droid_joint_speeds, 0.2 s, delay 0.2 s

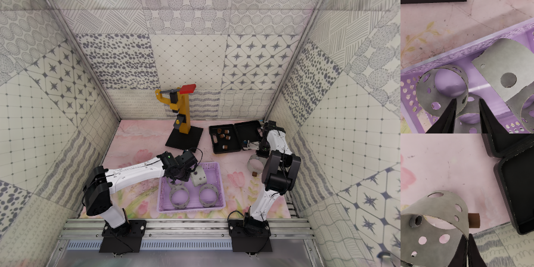R joints -17 108 88 -63 1 -88, 364 -421 103, 10 -5 -99, 94 -34 11, 2. L joints -57 96 76 -55 -14 -38, 229 27 123, 31 -9 -95, -29 -96 0, 32. Camera -118 -60 895, 63 -1 -78, 0 -100 1

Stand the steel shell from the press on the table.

[0.00, 0.02, 0.03, -0.03, 0.01, 0.01, 1.00, 0.00, 0.00, 0.00, 0.00, 0.00, 0.00, 0.65]
